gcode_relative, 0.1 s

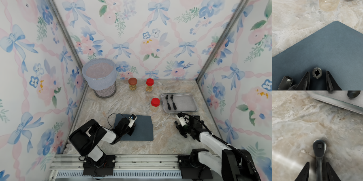R 233 -263 21, 50 23 -84, 40 -92 -1, 30. L 250 92 18, 59 -50 -63, -65 -76 0, 28. Camera -117 74 901, 63 0 -78, 0 -100 1

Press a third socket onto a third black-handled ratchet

T1 G91 G1 X0.2 Y0.4 Z0.2 A0.0 B0.0 C0.0 S31.4
T2 G91 G1 X0.0 Y0.0 Z0.0 A0.0 B0.0 C0.0 S27.5
